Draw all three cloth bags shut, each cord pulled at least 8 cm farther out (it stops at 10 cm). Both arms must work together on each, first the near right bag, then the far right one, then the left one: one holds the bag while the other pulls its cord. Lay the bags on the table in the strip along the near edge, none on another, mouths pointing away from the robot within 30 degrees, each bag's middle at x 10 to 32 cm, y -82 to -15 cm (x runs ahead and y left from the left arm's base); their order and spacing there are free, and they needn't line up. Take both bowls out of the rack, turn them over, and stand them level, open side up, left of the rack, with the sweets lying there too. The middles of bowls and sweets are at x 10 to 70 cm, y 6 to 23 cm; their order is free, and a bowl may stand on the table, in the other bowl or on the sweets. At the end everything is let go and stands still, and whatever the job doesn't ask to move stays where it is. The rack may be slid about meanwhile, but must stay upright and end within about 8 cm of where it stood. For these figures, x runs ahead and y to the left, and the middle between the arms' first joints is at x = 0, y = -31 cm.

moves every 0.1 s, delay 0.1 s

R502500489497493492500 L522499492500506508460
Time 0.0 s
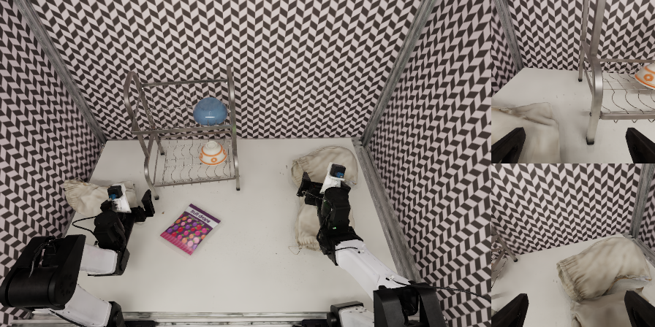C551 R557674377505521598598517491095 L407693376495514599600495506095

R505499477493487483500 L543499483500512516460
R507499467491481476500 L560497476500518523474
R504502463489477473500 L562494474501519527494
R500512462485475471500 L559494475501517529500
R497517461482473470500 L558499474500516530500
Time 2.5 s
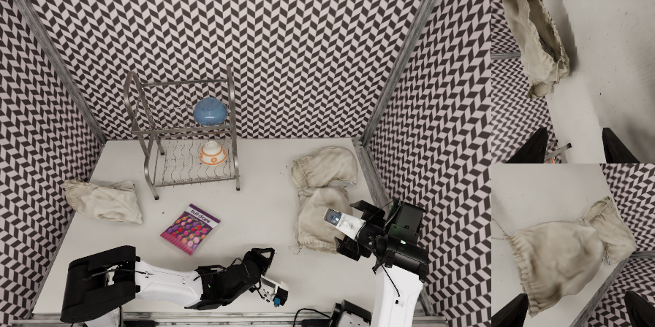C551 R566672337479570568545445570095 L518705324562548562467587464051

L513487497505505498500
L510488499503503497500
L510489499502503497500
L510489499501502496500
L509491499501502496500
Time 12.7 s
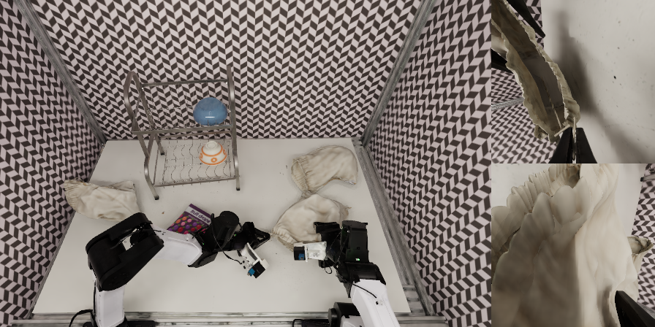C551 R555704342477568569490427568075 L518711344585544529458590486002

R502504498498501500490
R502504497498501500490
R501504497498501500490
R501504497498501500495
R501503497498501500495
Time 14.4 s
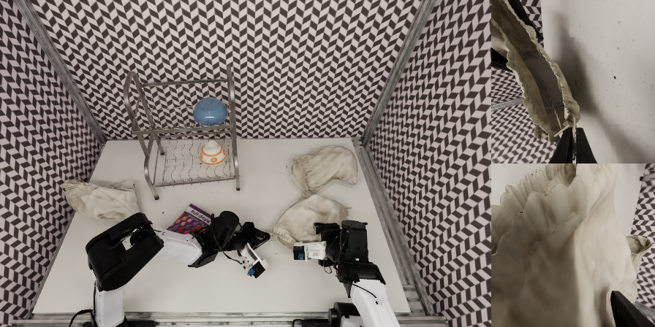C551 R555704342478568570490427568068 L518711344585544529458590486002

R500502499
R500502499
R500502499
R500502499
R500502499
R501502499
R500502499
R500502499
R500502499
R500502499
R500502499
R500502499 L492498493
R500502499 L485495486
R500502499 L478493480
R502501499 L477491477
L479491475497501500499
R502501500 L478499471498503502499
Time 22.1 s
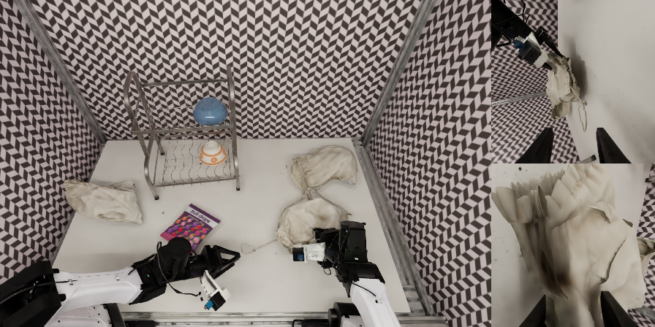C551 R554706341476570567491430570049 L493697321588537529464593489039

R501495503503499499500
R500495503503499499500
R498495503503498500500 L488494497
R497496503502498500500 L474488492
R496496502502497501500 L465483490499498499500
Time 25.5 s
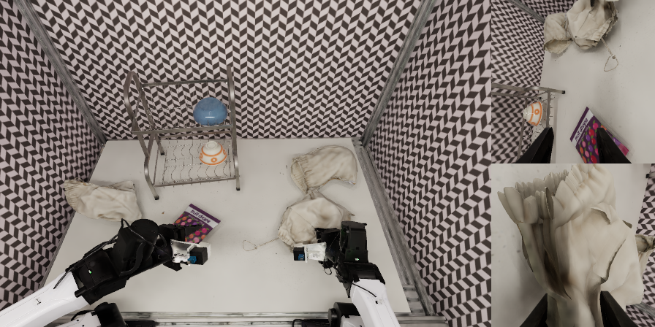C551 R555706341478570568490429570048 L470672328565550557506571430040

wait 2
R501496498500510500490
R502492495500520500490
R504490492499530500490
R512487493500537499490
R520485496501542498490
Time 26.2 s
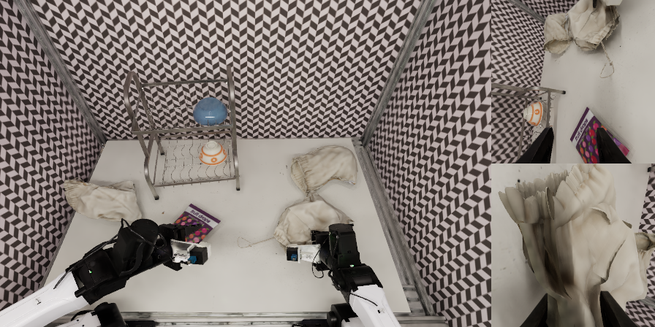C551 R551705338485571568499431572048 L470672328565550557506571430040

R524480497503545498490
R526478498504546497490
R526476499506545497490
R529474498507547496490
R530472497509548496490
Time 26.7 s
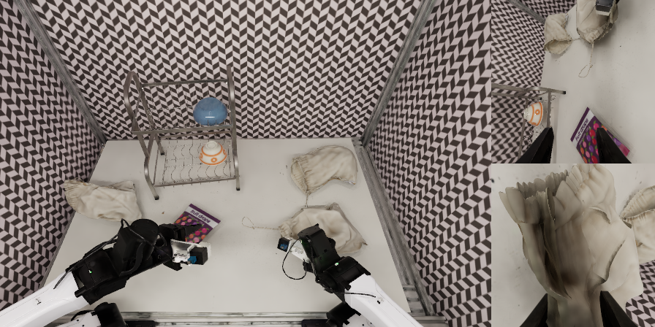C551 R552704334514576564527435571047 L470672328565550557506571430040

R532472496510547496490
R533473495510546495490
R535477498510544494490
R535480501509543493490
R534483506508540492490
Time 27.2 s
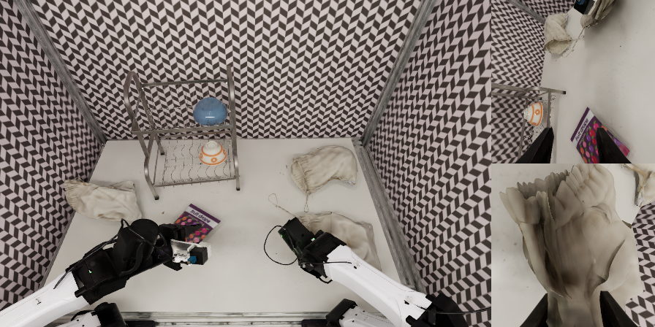C551 R559702332544577547559436549047 L470672328565550557506571430040

R534484510508538492490
R532486515507536491490
R532488517506534491490
R531490519505531490490
R529491518504529490490
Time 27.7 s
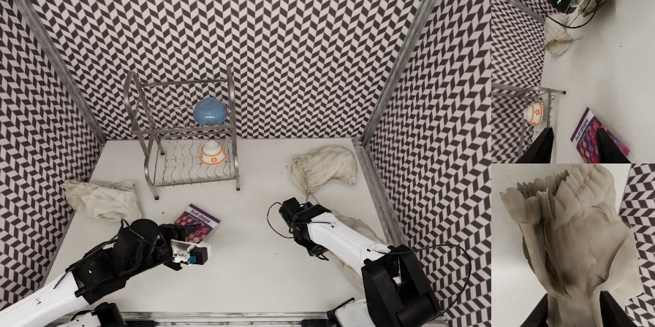C551 R567703337562576521575435515047 L470672328565550557506571430040

R528493516502527490490
R527495515501525491490
R523499509500519491490
R518505504499514493490
R511504500499507494490
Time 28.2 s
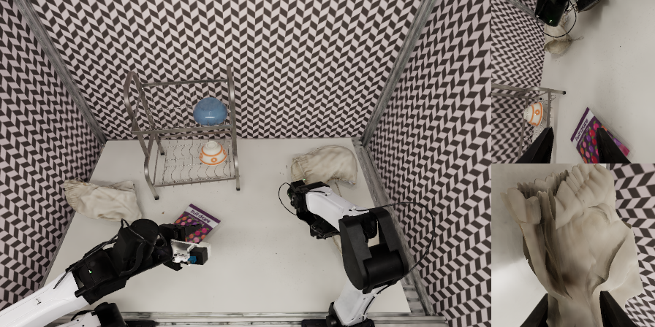C551 R574705345569573501572432488047 L470672328565550557506571430040

R508502498499504496490
R505501498499503497490
R505501498499503498490
R504501498498502498490
R504501498498502498490
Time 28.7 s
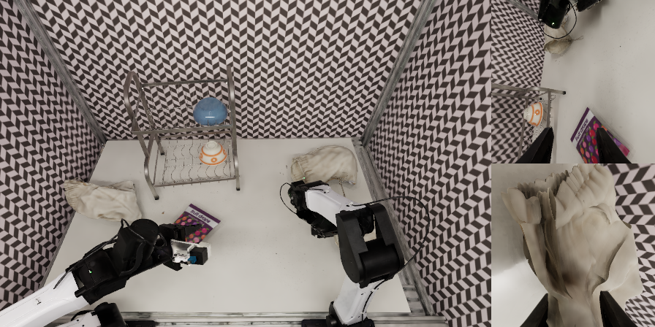C551 R576706345571571499570430485047 L470672328565550557506571430040

R504501498498502498490
R503500498
R502500498
hold
hold
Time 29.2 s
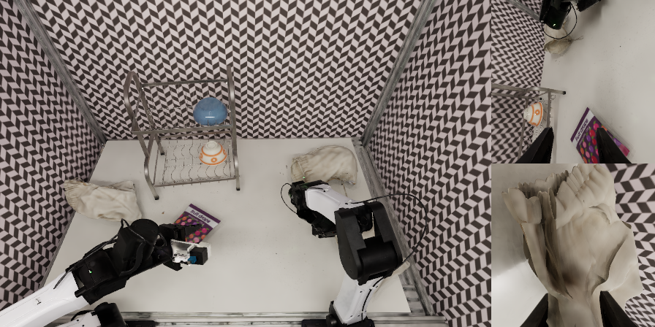C551 R577706345572569497568429484047 L470672328565550557506571430040

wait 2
R500499499499499500540
R500499499499499500540
R500499500500499500528
R501497501500499499505
R501497501
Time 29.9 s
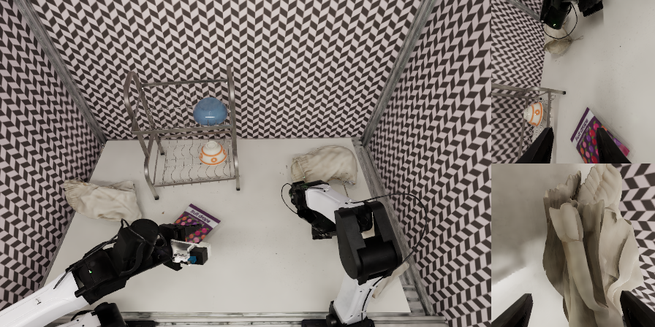C551 R576707344571571495569430484088 L470672328565550557506571430040

R501497501
R501497501
R501497501
R501497501
R501497501
R501497501
R501498501
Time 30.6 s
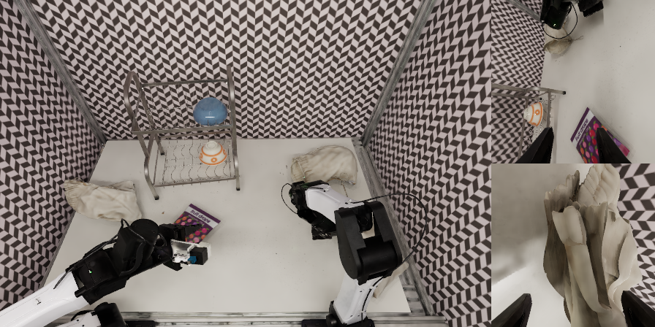C551 R577707344571570495569429485089 L470672328565550557506571430040

R489488502
R478477502
R469468503
R465467500
R472464496502497500500 L520508510497494495500
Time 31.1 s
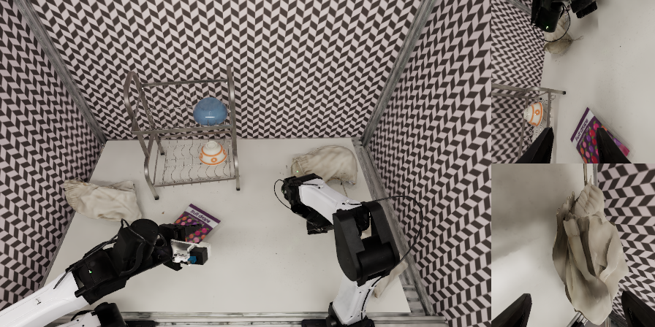C551 R570699347572570500569429485089 L470672328565550557506571430040

R479462494504493499500 L540515520493489490500
R489454497511485499500 L555521529490483485500
R496442503519479500500 L558523536489478483500
R504442515521475503460 L557512539491475479500
R508453525518473505460 L558497541494474474500
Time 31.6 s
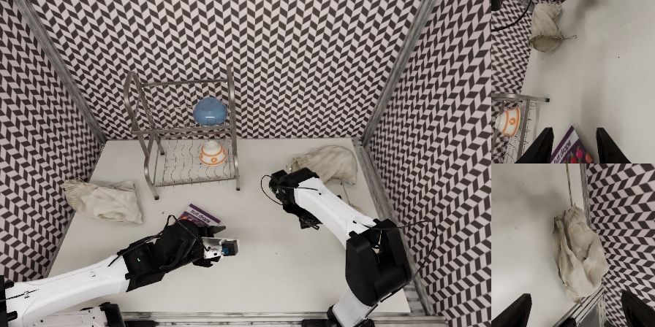C551 R563681347569569521572432487080 L487685334561556556516561422040

R513476545510474511473 L560494541494473473500
R517492562504475518493 L558500540493474474500
R517503575501474525500 L557506538491474476500
R510504583501470530500 L555510537491474477500
R504500589503467532500 L554513536490474478500
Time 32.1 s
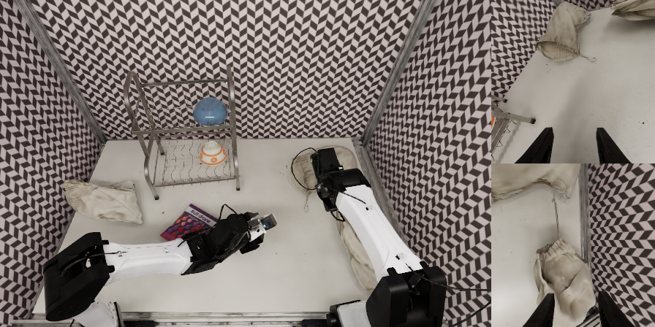C551 R576674359550578537584446499044 L513690348557547567550545426040

R502498589505466534500 L552516534489475480500
R499500586506466533500 L547521533489476482500
R498501582506468533500 L542526531489478484500
R491507573506471528500 L532533527490480489500
R485512565506475525500 L525538524490483492500
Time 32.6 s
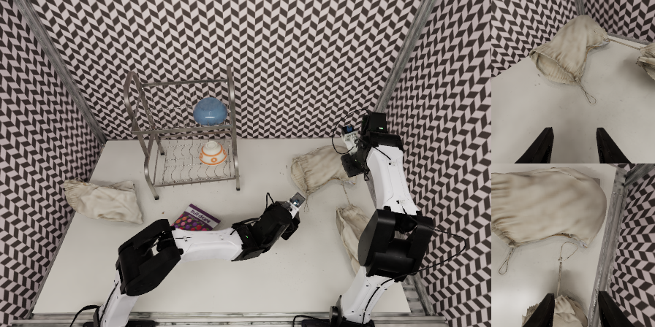C551 R587676390509589544595479524044 L538695362551541575576520438040

R480517557507479520500 L520540522491484494500
R481518557508482518500 L519540521492486495500
R484520552508485515500 L519541522492486496500
R487521548508487514500 L519543523492486496500
R490525532506491511500 L508536516493489499500
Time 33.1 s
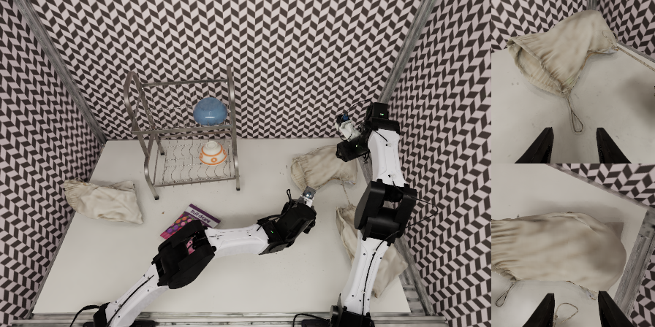C551 R584686412483587546591495542044 L552705371546541579585504448040

R492527521506493509500 L496529508495491503500
R493517513506495507500 L488522503496494505500
R495508513507496505500 L489515503498494504500
R496498514508497504500 L490513504499495504500
R496496513508497504500 L491513503499496504500
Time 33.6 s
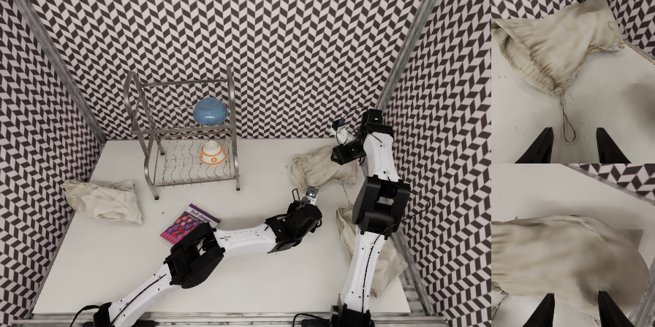C551 R583695415477587544589501546044 L555710373543544579588500452040

R496502512507497505500 L492513502499496504500
R495506510506497505500 L494511501500498503500
R496509509505498504500 L496508501
R497510508505498503500 L498504500
R497510509505498503500 L499502500
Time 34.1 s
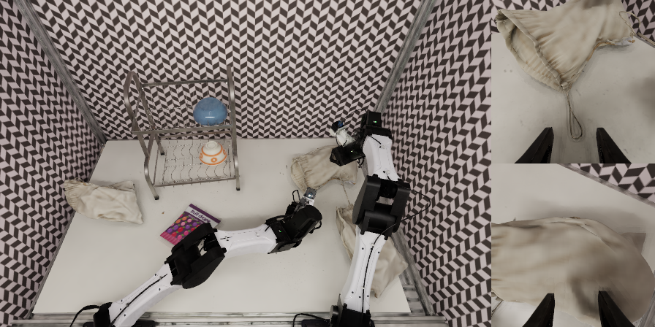C551 R582698416475586545588501547044 L553713374539546580589502455040

R497509509505498503500 L499502500
R497511507505498503500 L499502500
R498515505503499503500 L499503500
R498514503502499502500 L499502500
R498514502
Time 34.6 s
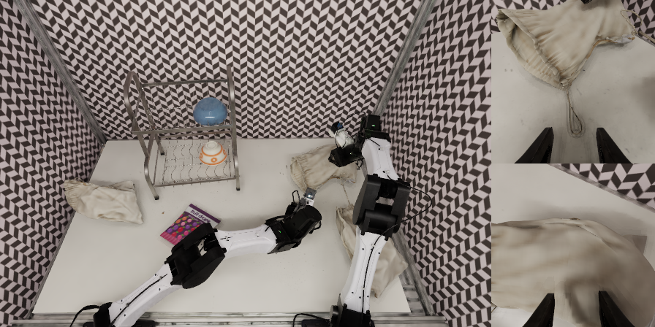C551 R582699418474583549588499547044 L552713374539546580589502455040

R498514500
R498514499
R498514498498499502500
R498514498498499502500
R498513497497499502500
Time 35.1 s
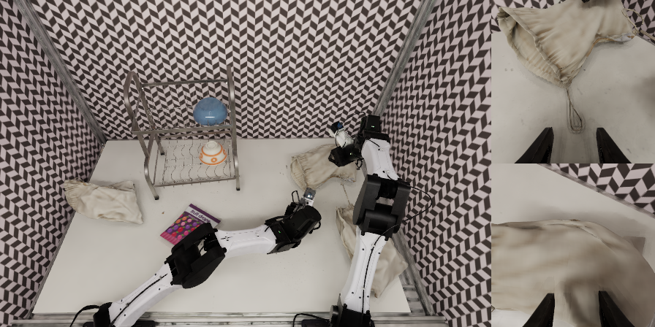C551 R582699419474582551588498548044 L552714374539545580589502455040

R498513496497500502500
R498513496496500502500
R498513496496500502500
R498513496496500502500
R498513496496500502500
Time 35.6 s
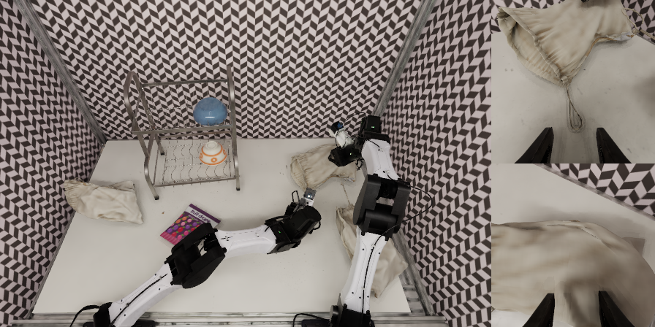C551 R582699419474581552588498548044 L552714374539545580589503455040

R498513496496500502500
R498513496496500502500 L504507507499496500500
R498512496496500502500 L507515513499493500500
R498512496496500502500 L506515514499492500500
R498512496496500501500 L501520513499492501500
R498511497497500501500 L497519511498492502500
R498511497497500501500 L499513512499492500500
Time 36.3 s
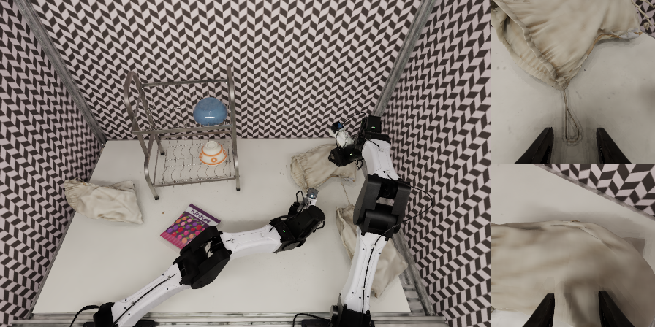C551 R582699419473581552588498548044 L555719377535546582591503459040

R499511497497500501500 L499511510499493500500
R498512496496500501500 L498511507500495500500
R498512496496500501500 L497511505500496500500
R498512497496500501500 L497511505500496500500
R499511497497500501500 L499509505500497499500
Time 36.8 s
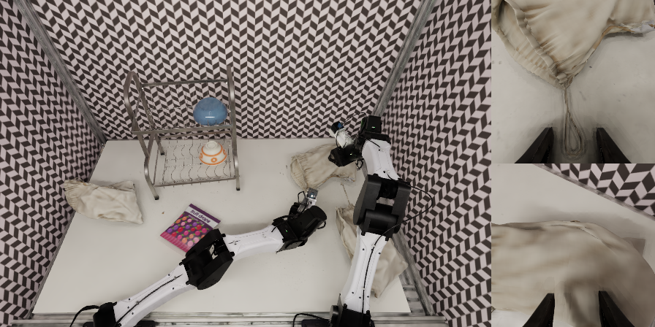C551 R582699419473581552588498548044 L556723380532546583593503462040

R499511497497500501500 L499511506499497500500
R498511497497500501500 L497512504
R498511497497500501500 L497512503
R498511497496500501500 L495512501498498502500
R498512496496500500500 L495512501498498502500
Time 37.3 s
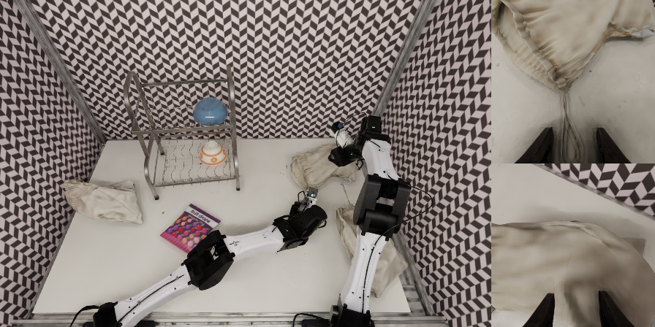C551 R582699419473581552587498548044 L557723381532544584593501463040

R498511497496500500500 L495512501498498502500
R499511497497500500500 L495512501499498502500
R499511497497500500500 L495512501499498502500
R499511497497500500500 L496512500499498502500
R498512497496500500500 L496511500
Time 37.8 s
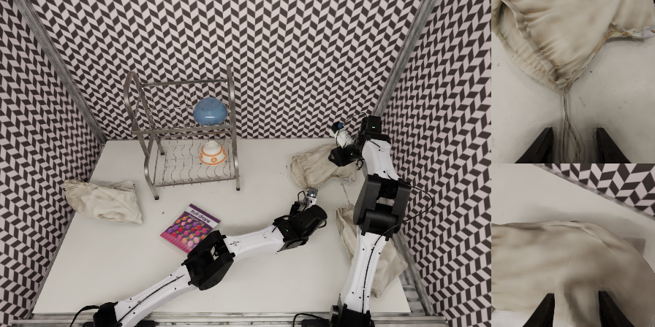C551 R582699419473581552587498548044 L557723382532544584593501464040

R499512496496501501500 L496511500498499502500
R499511496496501501500 L496511499498500503500
R499511497497500500500 L496511499498500503500
R499511497497500500500 L496511498498500503500
R499511497497500500500 L497511498498500503500
R498511496496500500500 L497511498498500503500
R498512496496500501500 L497510499498500503500
R499512496496501500500 L497509499
R499511497497500500500 L497509499
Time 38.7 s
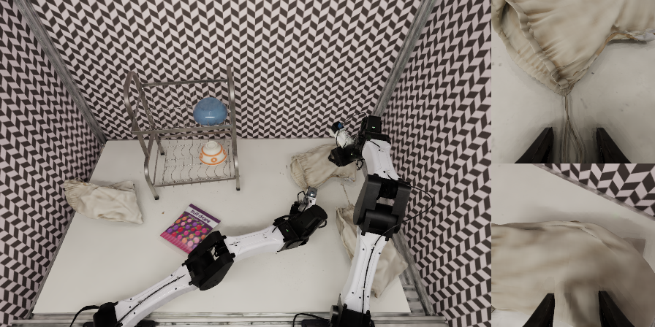C551 R582699419473581552587498548044 L556723382531543584594500465040

R499511497497500500500 L498509499
R499511497496500500500 L498508499
R499511496496501500500 L498508499
R499511497496501500500 L498508499
R499511497497500500500 L498508499
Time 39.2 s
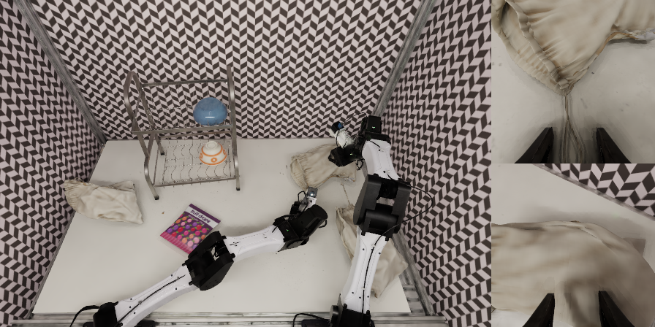C551 R582699419473581552587498548044 L556723382531544584594500465040

R499511497497500500500 L498508499
R499511497497500500500 L498508499
R499512496496500500500 L498508499
R499512496496501500500 L498508499
R499511496496501500500 L498504499
R499511497496500500500 L498500499
R499511497496500500500 L498500499499500502460
R499511497497500500500 L498500499499500502460
R499511497497501500500 L501500497499502501482
R499511497496501500500 L502500496499503500484
R499511496496501500500 L502500496499503500484
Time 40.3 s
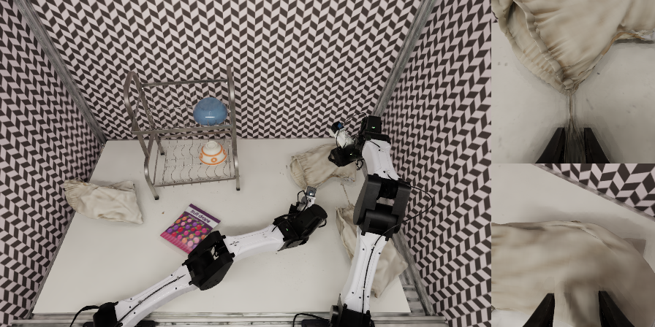C551 R582699420472581552587498549044 L555723383529544585595502467017

R499511496496501500500 L502500496499502501484
R500511496496501500500 L502500496498502501490
R499511496496501500500 L502500496498503501490
R500511496496501500500 L502500496498503501490
R500511496496501500500 L502500497
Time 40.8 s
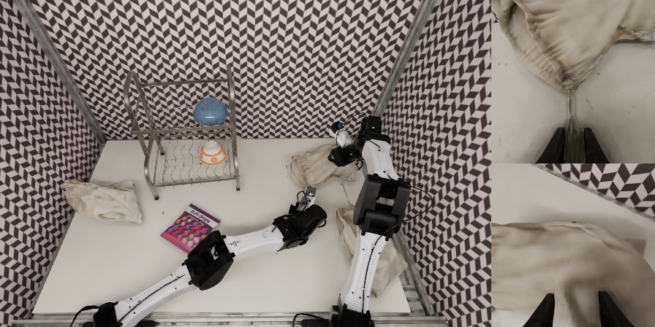C551 R582699420472580552587499549044 L555723383529543585595501467017

R500511496496501500500 L502500496
R500511496496501500500 L502500496
R500511496496501500500 L502500496
R500511496496501500500 L502500496499502501490
R499511496496501500500 L502500496499502501490
R500511496496501500500 L502500497
R500511496496501500500 L502500496499502501490
R500511496496501500500 L502500496499502501490
R500511496496501500500 L502500496499502501490
R500511496496501500500 L502500497
R500511496496501500500 L502500497
R500511496496501500500 L502500497
R500511496496501500500 L502500497
R500511496496501500500 L493496494500508501490
R500511496496501500500 L484493491500514500490
R500511496496501500500 L477487490501518499490
R501510497496501499500 L476485491503518499490
R503509497497502498500 L479483494505516497490
R505508497497502498500 L478480494505514497490
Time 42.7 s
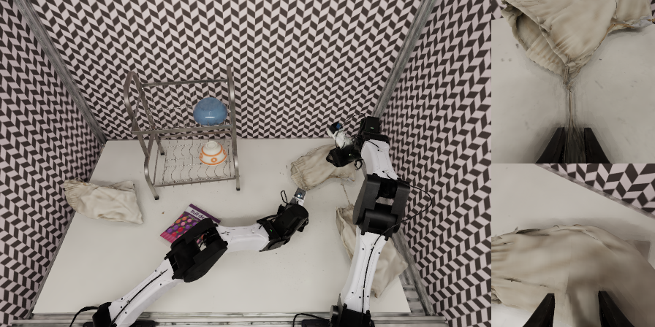C551 R580700419469580551586501550044 L546723379543545578587500451017

R507507498497503497500 L478478495505512497490
R509505498498503497500 L478476496505510498490
R511505499498503496500 L478474496505508498490
R513504500499504496500 L478472495505508497490
R515504501499504495500 L478471493505508496490
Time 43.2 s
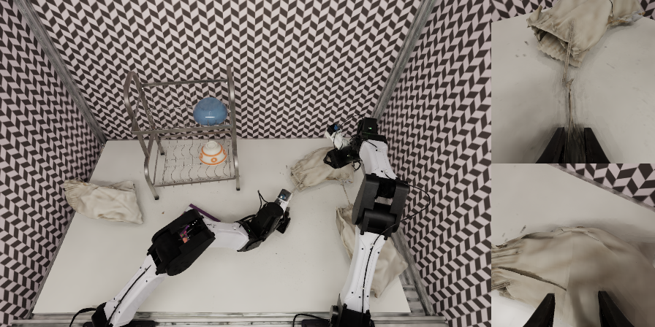C551 R577701418466581548585505552044 L535722378553544572580501440017

R517504502500505494500 L478472492504507496490
R520504503500505493500 L487476493503505496490
R523504503500506492500 L489478492502505496490
R526505504500507492500 L489479492501504497490
R526504504500507491500 L487479492501504497490
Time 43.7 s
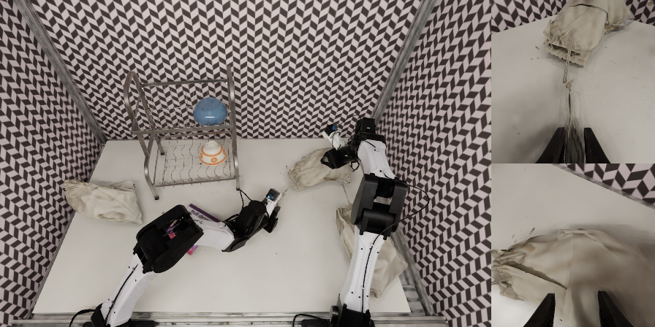C551 R575701417462580547584508554043 L527719377559541570576502435017

R528505505501507490500 L489481494501503498490
R530505505501508490500 L492484493
R531505505501508490500 L493485492
R532505505501508490500 L492486491
R533505506501508489500 L492486491
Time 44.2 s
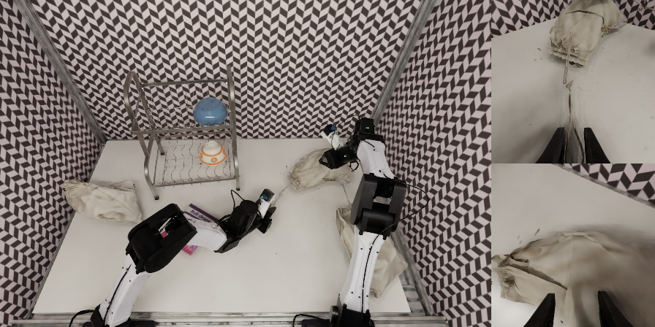C551 R573701417460579546583510555043 L523716375563539567573501431017

R534505506501509489500 L491488491
R535505506501509488500 L490489491
R535506507501509488500 L491490493
R536505507501509487500 L493489496
R537505508502509487500 L494489497
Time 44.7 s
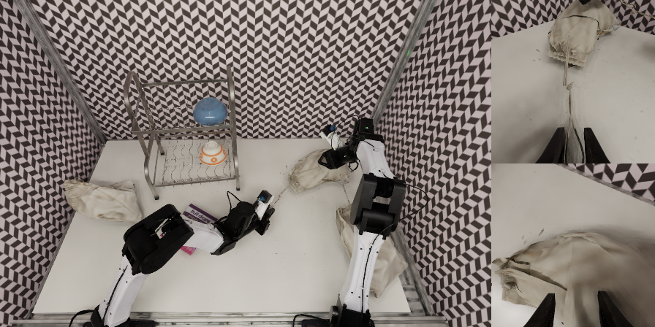C551 R572701416458579545582512556043 L522715373565538566571500430017

R538505508502510487500 L494491497
R538505508502510487500 L494491497
R538505508502510487500 L494490498
R538505508502510487500 L494491498
R539505508502510487500 L493491497
R538505509502510487500 L493491497
R538505508502510487500 L493491497
R538505508502510487500 L494490498
R538505508502510487500 L494490498
R538505509502510487500 L494491498
R539505509502510487500 L493491497
R529504506502507490500 L495493498
R519502504501505493500 L497495499
R510501502501503496500 L499497499
R501500500500500499500 L501499500
R508489494 L501497500501497501524
R516479488 L501495502501497500524
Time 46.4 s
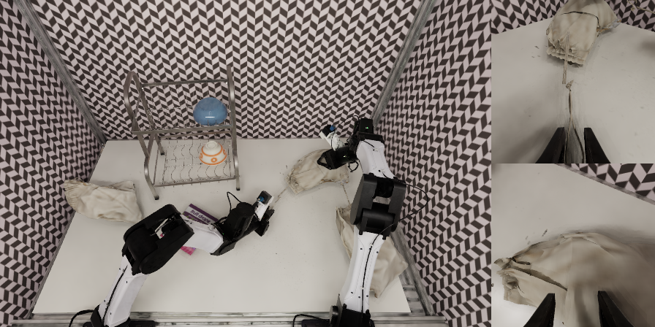C551 R571701416456578544581514556043 L521717372564540565571500430018

R523469484501502497500 L501490503502497499520
R527458479501502496500 L508470508507498493500
R516456477503494491540 L506457504507498494500
R504456477506485486540 L503443501507498494500
R490457480510475481533 L499430500506498494500
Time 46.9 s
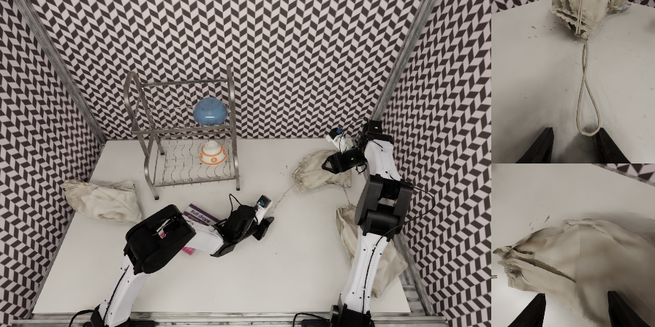C551 R575700410455580540581518556061 L519723370562547563571501430039

R482459482512470479513 L500416499508498492500
R477458482513466477507 L502405501511499490510
R473457483514463477500 L503399502514501488510
R472455484516462478500 L487410497517507496506
R475454485517462478500 L472423493520513504500
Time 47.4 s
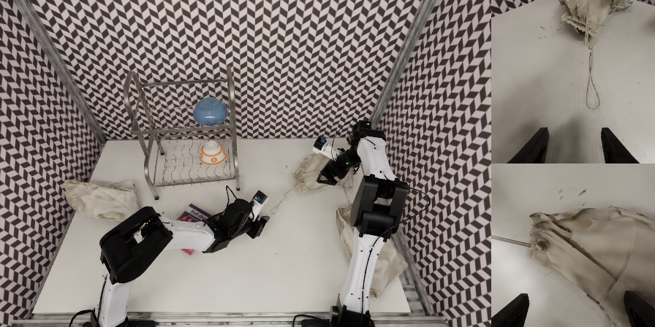C551 R570701401460589524560506580094 L513714367557554562572502431049

R477455486518463479500 L459434490523519511500
R478457487517463479500 L455438492525523515500
R479461490516465481500 L457439491527526516500
R481463494516467482500 L459442489528528517500
R481469502516465481500 L459445488528529518500
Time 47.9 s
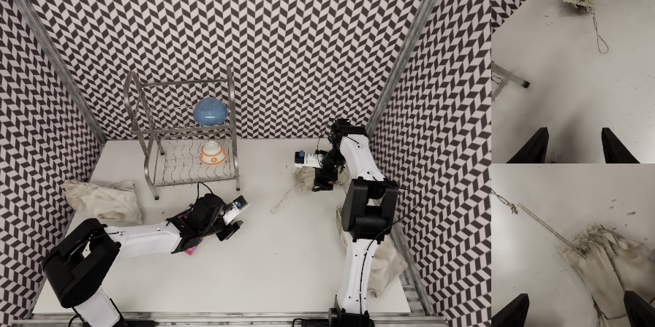C551 R559698393471595513518492598094 L492706360553564556556523420049

R481473509516463480500 L457449488527530520500
R482480522516463481500 L456451488527530521500
R485487534515465482500 L455454487527531522500
R493487532513476488500 L455459486527531522500
R499484521511486492500 L454463486526531523500
